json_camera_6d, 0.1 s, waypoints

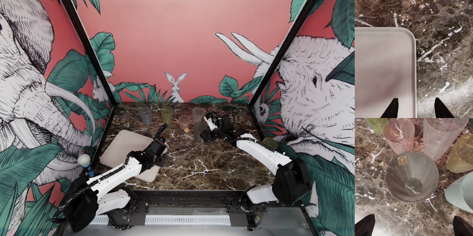R 182 84 863, -32 3 95, 88 -35 31, 91. L -97 230 840, 18 18 97, 94 26 -22, 44. Camera 882, 1 -63 -77
{"right": {"position": [0.182, 0.084, 0.863], "rotation": [-0.343, -0.935, -0.085, 0.882, -0.352, 0.314], "gripper": 0.091}, "left": {"position": [-0.097, 0.230, 0.840], "rotation": [0.292, -0.948, 0.122, 0.940, 0.261, -0.221], "gripper": 0.044}}

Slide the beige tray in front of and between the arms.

{"right": {"position": [0.176, 0.075, 0.858], "rotation": [-0.330, -0.939, -0.092, 0.889, -0.342, 0.304], "gripper": 0.091}, "left": {"position": [-0.099, 0.239, 0.845], "rotation": [0.291, -0.947, 0.134, 0.944, 0.261, -0.204], "gripper": 0.044}}
